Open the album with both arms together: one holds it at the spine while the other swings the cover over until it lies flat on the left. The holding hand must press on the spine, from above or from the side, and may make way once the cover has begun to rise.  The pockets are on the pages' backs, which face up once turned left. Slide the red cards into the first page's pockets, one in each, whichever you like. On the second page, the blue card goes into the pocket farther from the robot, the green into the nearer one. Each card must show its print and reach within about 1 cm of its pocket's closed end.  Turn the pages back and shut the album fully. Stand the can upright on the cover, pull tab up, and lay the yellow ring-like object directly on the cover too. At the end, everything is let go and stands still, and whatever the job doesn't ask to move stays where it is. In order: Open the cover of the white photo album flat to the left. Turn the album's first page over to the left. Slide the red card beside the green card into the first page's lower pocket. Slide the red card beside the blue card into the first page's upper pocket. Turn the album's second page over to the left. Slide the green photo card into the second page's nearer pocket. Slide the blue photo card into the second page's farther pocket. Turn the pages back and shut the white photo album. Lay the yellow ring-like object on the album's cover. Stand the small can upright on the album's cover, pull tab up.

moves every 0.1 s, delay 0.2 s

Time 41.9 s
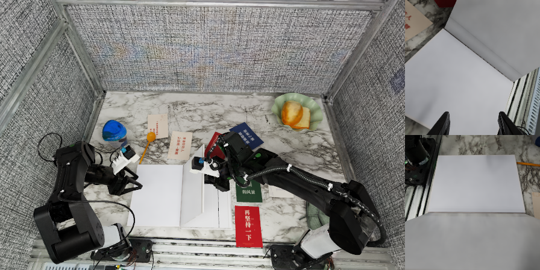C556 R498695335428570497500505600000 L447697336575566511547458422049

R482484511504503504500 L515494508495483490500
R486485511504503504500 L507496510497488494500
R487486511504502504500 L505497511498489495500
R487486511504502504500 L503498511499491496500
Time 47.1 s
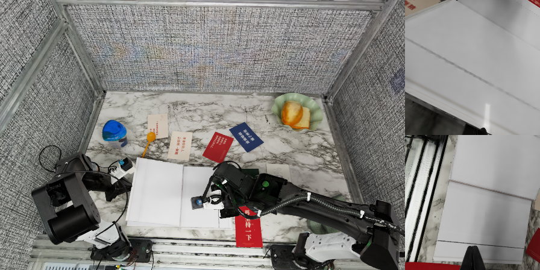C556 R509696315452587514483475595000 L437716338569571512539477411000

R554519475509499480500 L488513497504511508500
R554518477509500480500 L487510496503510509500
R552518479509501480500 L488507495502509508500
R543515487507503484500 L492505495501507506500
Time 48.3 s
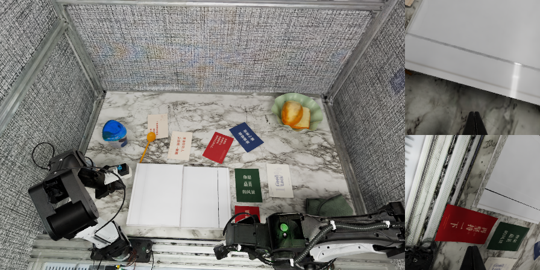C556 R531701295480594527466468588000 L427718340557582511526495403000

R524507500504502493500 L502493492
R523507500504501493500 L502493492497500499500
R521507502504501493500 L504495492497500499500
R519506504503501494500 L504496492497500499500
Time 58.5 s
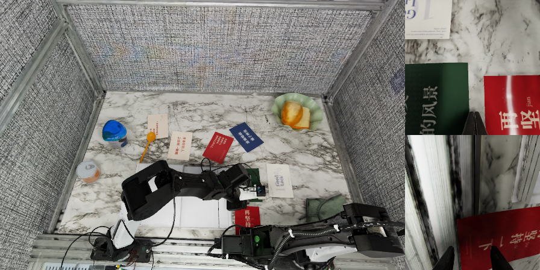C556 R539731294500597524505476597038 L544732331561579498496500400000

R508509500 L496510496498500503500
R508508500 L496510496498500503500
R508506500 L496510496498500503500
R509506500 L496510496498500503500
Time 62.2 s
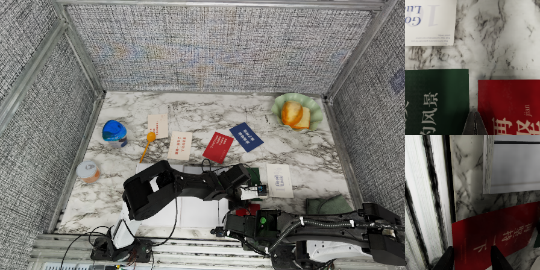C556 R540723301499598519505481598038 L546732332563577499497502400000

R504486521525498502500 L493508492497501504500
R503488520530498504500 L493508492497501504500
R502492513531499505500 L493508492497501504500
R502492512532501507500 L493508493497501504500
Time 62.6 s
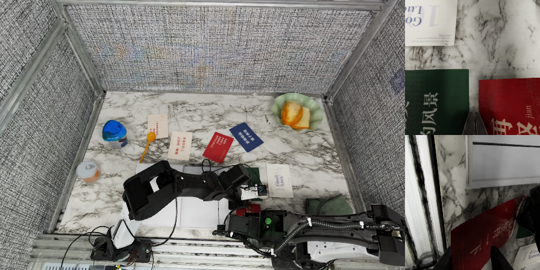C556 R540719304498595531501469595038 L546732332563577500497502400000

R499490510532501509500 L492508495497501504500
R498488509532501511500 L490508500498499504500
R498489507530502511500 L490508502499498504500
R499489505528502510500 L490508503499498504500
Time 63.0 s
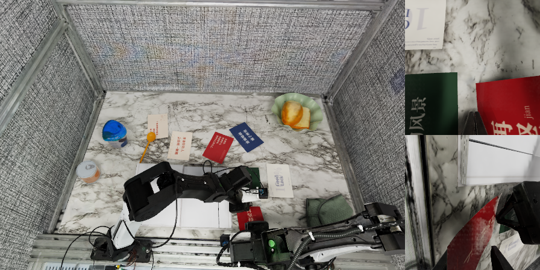C556 R541719303492581558496442581038 L546732329563577496494500400000

R500489505524502509500 L490508503499498504500
R501489507517502508500 L490508503499498504500
R503489509512503506500 L490508503499498504500
R503490508508502505500 L490508503499498504500
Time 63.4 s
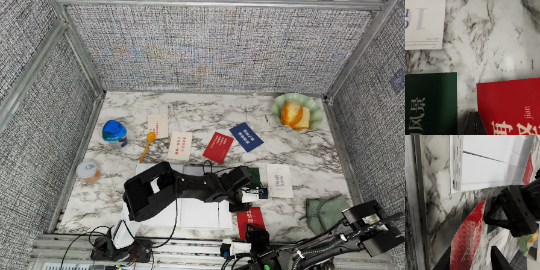C556 R540718302488568572497427569038 L546732329563577496494500400000

R503492506507501502500 L490508503499498504500
R503493505506500501500 L490508503499498504500
R503494505506500500500 L490508503499498504500
R502495505505499500500 L490508503499498504500
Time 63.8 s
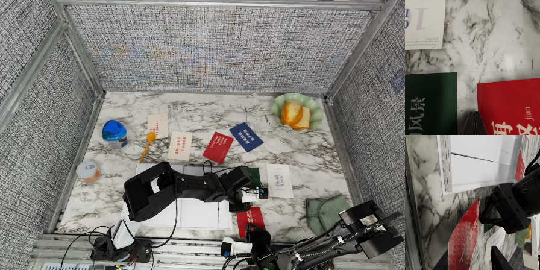C556 R540717303487564576503424565038 L546732329563577496494500400000

R502497503503499500500 L490508503499498504500
R501498502 L490508503499498504500
L490508503499498504500
L490508503499498504500
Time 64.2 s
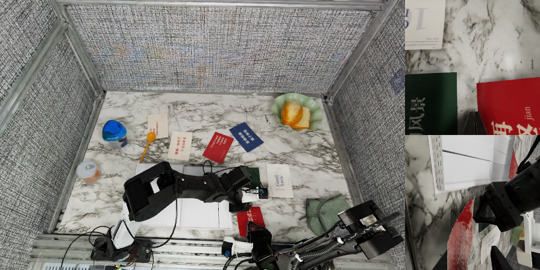C556 R541716304487561578502421562039 L546732329563577496494500400000

L490508503499498504500
L490508503499498504500
L490508503499498504500
L490508503499498504500
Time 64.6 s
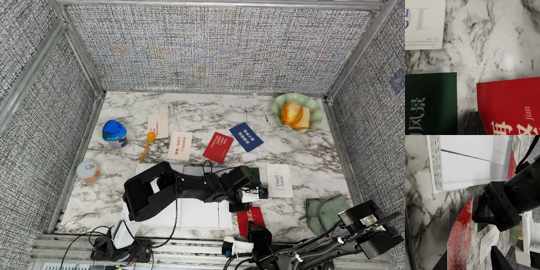C556 R541716304486561578502421561039 L546732329563577496494500400000

L490508503499498504500
L490508503499498504500
R500501500500500499461 L490508503499498504500
R500501500500500499461 L490508503499498504500
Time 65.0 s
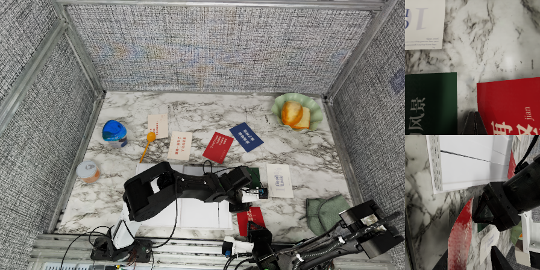C556 R540716304486561578502421562039 L546732329563577496494500400000

R500501500500500500483 L490508503499498504500
L490508503499498504500
L490508503499498504500
L490508503499498504500
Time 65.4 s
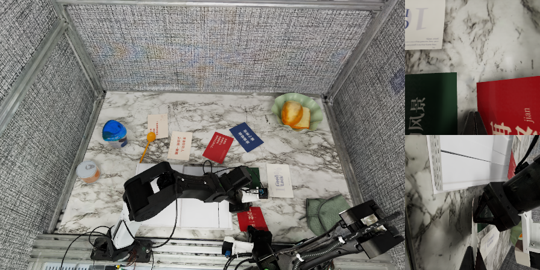C556 R540716304486561578502421562001 L546732329563577496494500400000

R501500500 L491496511499499505500
R502498500 L491483519499500506500
R503497500 L492471526499500506500
R504495500 L494460532501501504500
R506494500 L499448537503502499500
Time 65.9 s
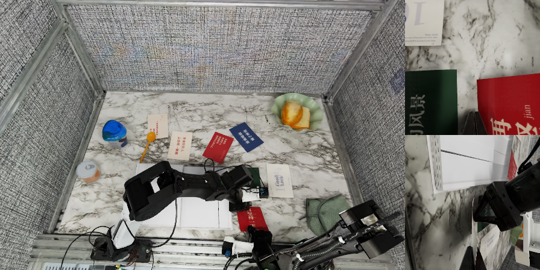C556 R541716304486561578502421562001 L544732330557582494494496400000

R506493499 L506438538505504495500
R508490499 L500437537506505493500
R509488500 L490441534506506492500
R509486500 L482445532506506493500
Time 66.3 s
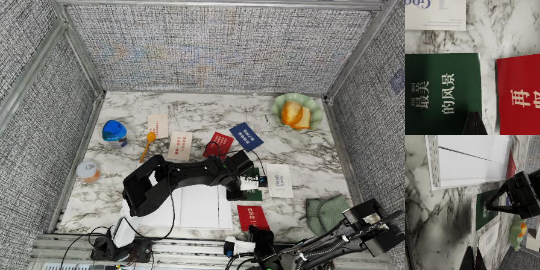C556 R542714304486561578501421561001 L541726337549587493495494400000

R509477499501502501500 L485445528507505491500
R509468499503502501500 L493440527509505488500
R499460503509498502500 L498439524510506485500
R492456509514494502500 L500439525510505485500
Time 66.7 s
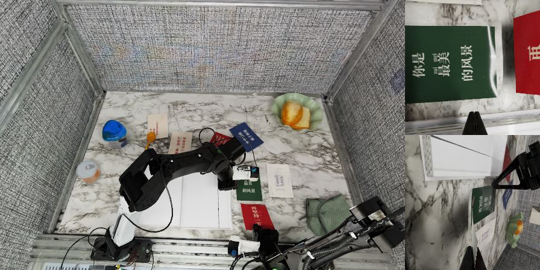C556 R545711304486560579500420561001 L531724343542590488495490401000

R479466515514487503500 L499441527511505485500
R468475518512480504500 L499441528511504485500
R459483519509476506500 L498442527512504485500
R452488518509474506500 L498442527512504485500
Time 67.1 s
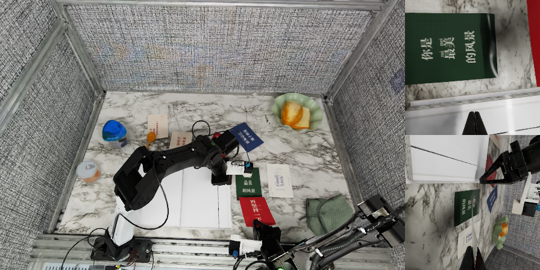C556 R542701307479553582497415553001 L525720346541590486492488401000

R442488514509471505500 L498442527512504485500
R435487512509469506500 L498442528512504486500
R431484510507466508500 L497443528512504486500
R428480507506464511500 L496444527512504486500
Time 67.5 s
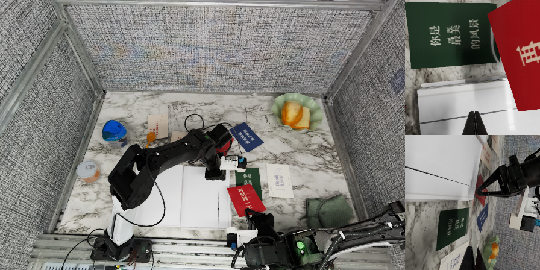C556 R534702317462547580488412546001 L519716349540590485491487401000

R428475505506463514500 L494445526512504486500
R430474503506462515500 L494445525513504487500
R435473501506461517500 L494445525513504487500
R440471499506461518500 L494445525513504487500
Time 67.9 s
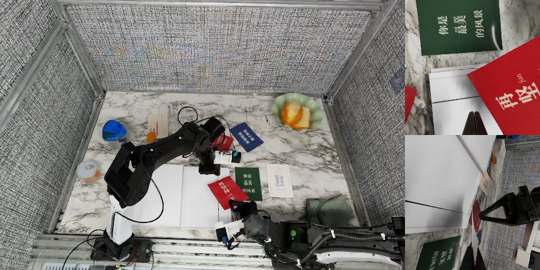C556 R522705323446547570478412541001 L514714352540590483490486401000

R445468496507462519500 L493446526513504487500
R450468494508462519500 L491447526513504487500
R455467493508462519500 L490451522513504488500
R459464494509463519500 L490454518513504488500
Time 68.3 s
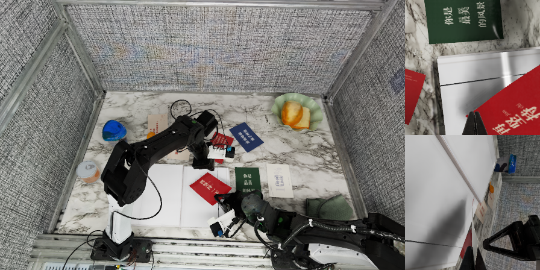C556 R511707328428544553471411535001 L509710356539590483488486402000

R464462494510463520500 L489456516514505488500
R469463493511463520500 L489458515514504488500
R487470487511463519500 L487462514513504489500
R503475480510463518500 L486465512512504490500
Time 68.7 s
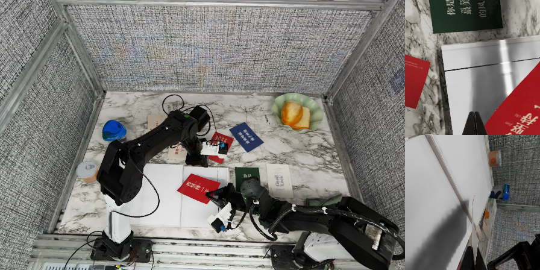C556 R503708331412537529470408526001 L502707358539590483486487402000

R517478475510464517500 L490471508512504491500
R527486469510463515500 L493476504512504491500
R515497469508468512500 L496480501512504490500
R500504471507472510500 L498482503513503490500
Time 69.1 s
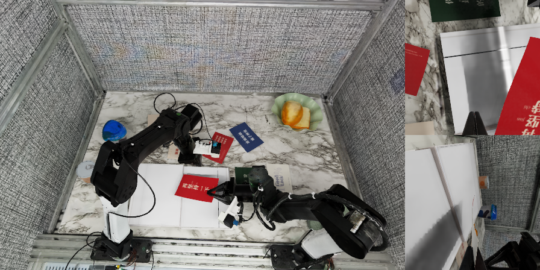C556 R508706330404526507475404514001 L496708356538591481484486402000

R491510476506479509500 L500482506515502490500
R490509484506486508500 L501482509516502489500
R491503490507490509500 L503488513516502489500
R493498493507492509500 L506493517516501489500
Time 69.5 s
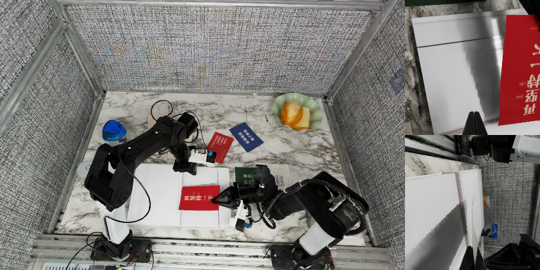C556 R509713325403524491475404511001 L492712350536591478483483403000

R495496494507493508500 L507496520516501489500
R496494493505494507500 L509488524516501489500
R497494493504494505500 L511485527517501489500
R497494492503494505500 L512484528516500489500
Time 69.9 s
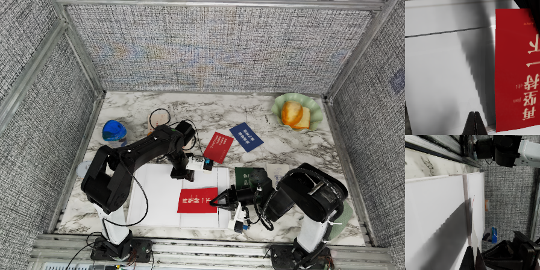C556 R507717325403521489478403507001 L490718347535591477482483403000

R498495492502494504500 L510487525515500489500
R498496492502495504500 L510487524514500490500
R498497492502495504500 L510486524514500490500
R498497492501495504500 L510486525514500490500
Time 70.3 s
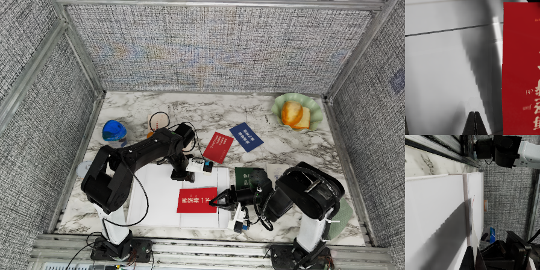C556 R507717325403520489479402505001 L490721347537591479481485403000

R498497493501495503500 L510487525513500491500
R498496493501495503500 L510487524512500491500
R498496493501495503500 L510484525512500491500
R498496493501495503500 L509483523512500491500
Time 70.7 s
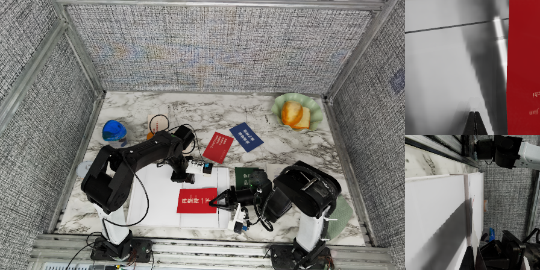C556 R507717325403520489480402504001 L491723348537591480481487403000

R498496493501495503500 L509482523512500491500
R499496494500495503500 L509481523512500491500
R499496496500496502500 L509480523511500491500
R499497498 L509480523511500491500
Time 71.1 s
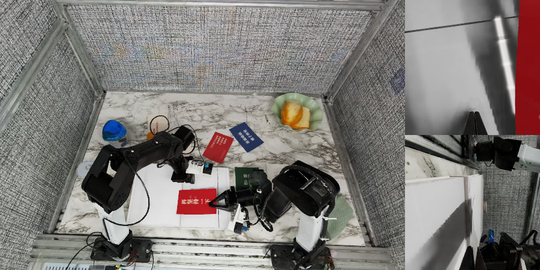C556 R507717324403519487481402503001 L491724348538591481481487403000

R499497500 L509480521510501492500
R499498501 L509481517509501493500
R499498502 L509483512507501494500
R499499502 L506488507505500496500
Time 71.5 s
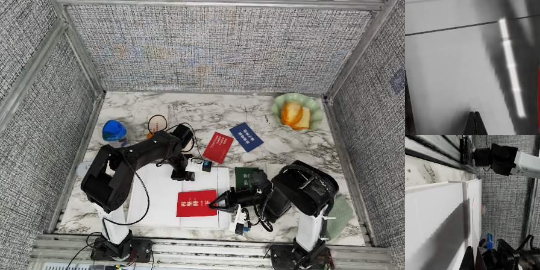C556 R507717323403518484482402503001 L491723351541590485481492402000

L502495503
hold
hold
hold
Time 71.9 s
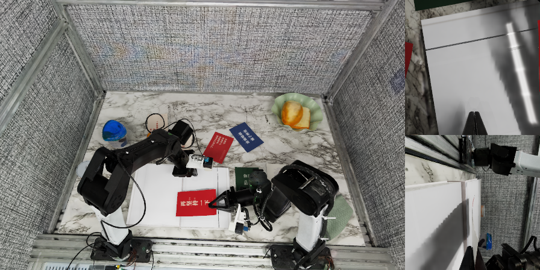C556 R506716323403517484482402503001 L493719354545589490480499402000

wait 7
R502503496 L501508498499500501540
R505506491 L503515498499500501540
R505511492 L502520498499500501535
R504516493 L501525497498500501511
R502512497 L499528496497500502506
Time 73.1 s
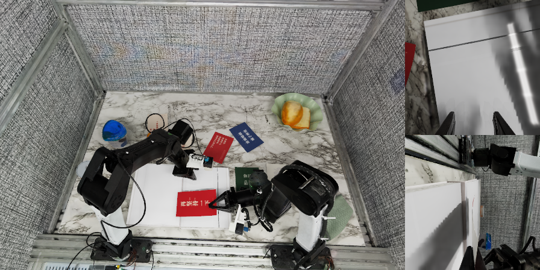C556 R507717322403517484482402502001 L494719354546588491480500402041

R501508497 L500528496
R501507497 L500522496
R501506497 L499516496
R502506497 L499512496
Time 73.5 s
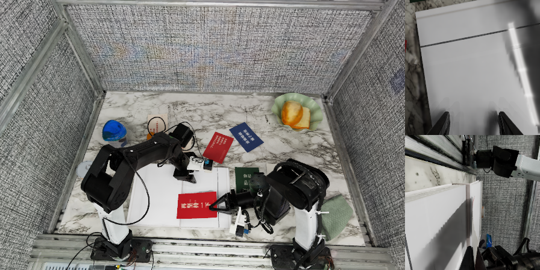C556 R507719322403516484483401501001 L494725354546588490480500402049

R502506498 L498512495
R498506497 L498512495498500502500
R494505497 L498513494498499502500
R492504498 L497512494498499502500
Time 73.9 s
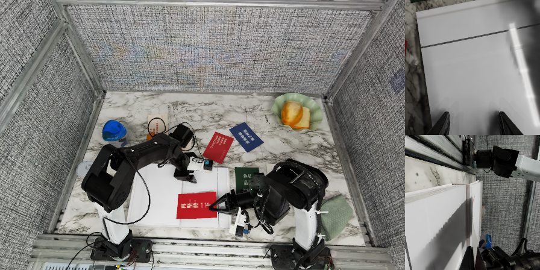C556 R507719321403516484484401501001 L494725355547588491480501402049

R490503500498501498500 L496512494498500503500
R490503502498501498500 L494512494498500505500
R490503502498502498500 L494512494498500505500
R491503503498502498500 L494512494498500505500
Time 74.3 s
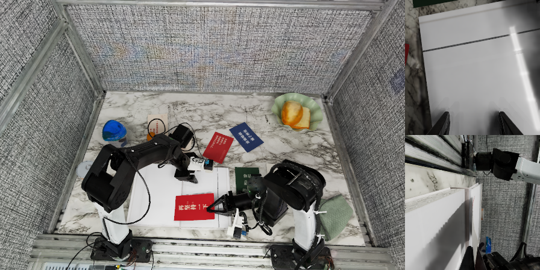C556 R504719320403516483484401500001 L495725355549587491481501402049

R491503503498502498500 L494512494498500505500
R491503503 L494512494498500505500
R493503503 L494512494498500505500
R496503503 L494512495498500505500
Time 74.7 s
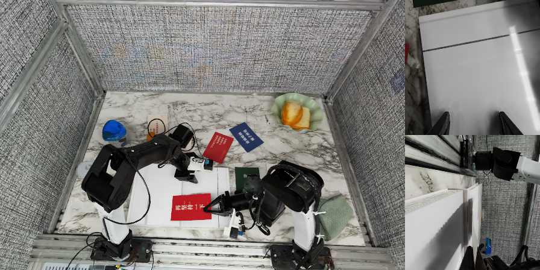C556 R501718320403516484483401501001 L495725355549587491481501402049

R498504503 L494512494498500505500
R499504503 L494512495498500505500
R498504503 L494512494498500505500
R499504503 L494512494498500505500
R499504503 L494512494498500505500
R500504501 L494512494498500505500
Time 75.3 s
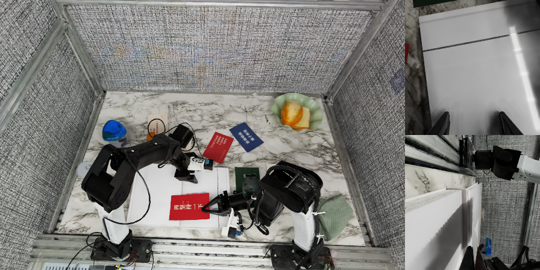C556 R500718320403516484483401501001 L495725355549587491481501402049

R500504501 L494512495498501505500
R501504500 L494512494498501505500
R501504500 L494512494498500505500
R501503500 L494512494498500505500
R501503500 L494512494498500505500
R501502500 L494512495498501505500
R501502500 L494512494498501505500
R501502500 L493512494498500505500
R501502500 L494512495498500505500
L494512495498500505500
L494512494498500505500
L494512494498501505500
L494512494498501505500
L494512494498501505500
R501509500502501492514 L494512495498500505500
R502517500505503485514 L494512494498500505500
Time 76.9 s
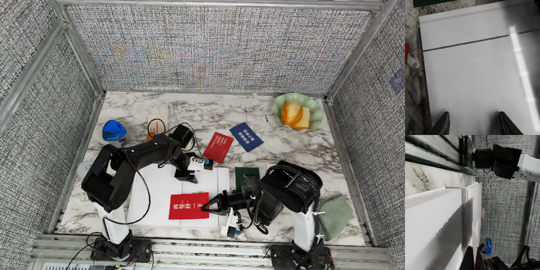C556 R500718321403516484483401501001 L495725355549587491481501402049

R502517500507504480511 L494512495498500505500
R503517499507504478500 L494512494498501505500
R500512499506502484500 L494512494498501505500
R496507498505499491500 L494512495498500505500
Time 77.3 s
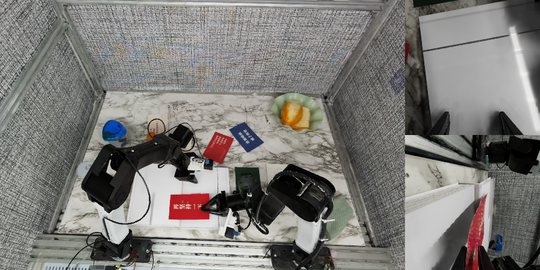C556 R501723321406534491465406502012 L495725355549587491481501402049

R490501499504498497500 L493512494498500505500
R484498498504497500500 L494512495498500505500
R481497498504497500500 L494511494498501505500
R480497498503497501500 L494511494498501505500
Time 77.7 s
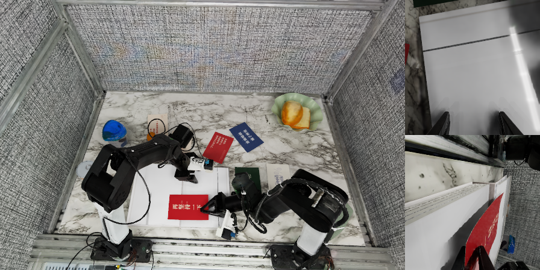C556 R499725321409542493458409501013 L495725355549587491481501402049

R482497499502498501500 L494511494498501505500
R485497499 L494511494498501505500
R486497498 L494511494498501505500
R487498498 L494511494498501505500
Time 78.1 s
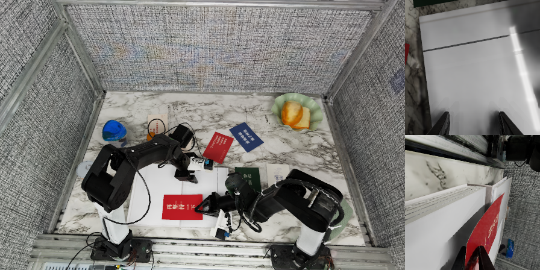C556 R494725321410542493458409500013 L495725355549587491481501402049

R487498498 L494511494498500505500
R487498498 L494511494498500505500
R489498497 L494511494498501505500
R492498497 L494511494498501505500
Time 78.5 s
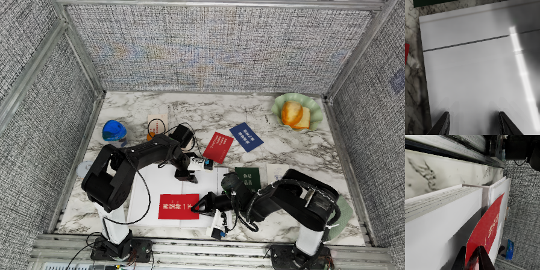C556 R491724322410542493458409500013 L495725355549587491481501402049

R494498497 L494511494498500505500
R496498497502497500500 L494511494498501505500
R496498497502497500500 L494511494498501505500
R496498497502497500500 L494511494498501505500
